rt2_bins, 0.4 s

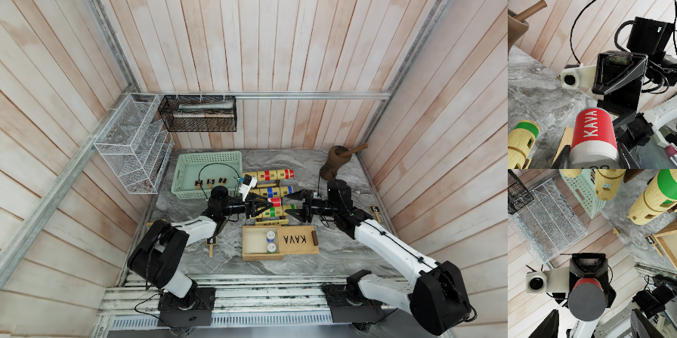R 265 -70 232, 30 91 -30, -58 -7 -81, 57. L 271 0 231, 8 -100 0, -81 -6 59, 35. Camera -118 62 904, 63 -1 -77, -2 -100 0

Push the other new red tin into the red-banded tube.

0 127 140 128 129 128 129 98 128 128 128 128 128 128 192
